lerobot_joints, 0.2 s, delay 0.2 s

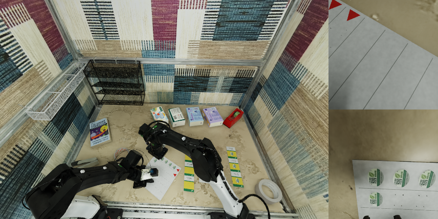R joints 53 132 116 -72 0 85, 280 57 51, 0 2 -100, -54 -84 -2, 23. L joints -35 78 24 -8 32 47, 159 83 16, 0 -66 -75, -100 0 -1, 0. Camera -102 -1 834, 69 3 -72, 3 -100 -1
{"right_j1.pos": 52.8, "right_j2.pos": 132.3, "right_j3.pos": 115.9, "right_j4.pos": -71.8, "right_j5.pos": 0.3, "right_j6.pos": 84.9, "right_grip.pos": 24, "left_j1.pos": -35.2, "left_j2.pos": 78.1, "left_j3.pos": 24.2, "left_j4.pos": -8.4, "left_j5.pos": 31.9, "left_j6.pos": 47.2, "left_grip.pos": 0}

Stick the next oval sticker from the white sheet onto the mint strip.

{"right_j1.pos": 54.4, "right_j2.pos": 138.5, "right_j3.pos": 122.2, "right_j4.pos": -73.9, "right_j5.pos": 0.6, "right_j6.pos": 87.5, "right_grip.pos": 25, "left_j1.pos": -35.1, "left_j2.pos": 78.5, "left_j3.pos": 24.1, "left_j4.pos": -9.7, "left_j5.pos": 31.1, "left_j6.pos": 47.2, "left_grip.pos": 0}
